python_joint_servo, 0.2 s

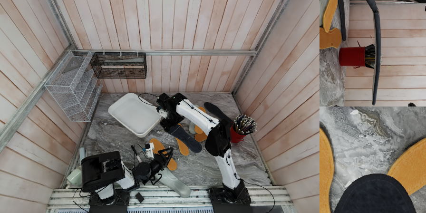R joints 41 128 124 -82 1 0, 340 -18 140, 5 3 -100, 66 -75 1, 77. L joints -70 95 11 84 -21 -90, 180 -8 153, 66 -75 -1, 0 -1 100, 56. Camera -122 49 892, 64 0 -77, -1 -100 0
right.servo_j([0.715, 2.230, 2.159, -1.440, 0.023, -0.009])
right.gripper.move(0.077)
left.servo_j([-1.213, 1.655, 0.184, 1.463, -0.370, -1.562])
left.gripper.move(0.056)

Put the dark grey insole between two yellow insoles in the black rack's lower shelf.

right.gripper.move(0.036)
left.servo_j([-1.191, 1.697, 0.229, 1.457, -0.345, -1.563])
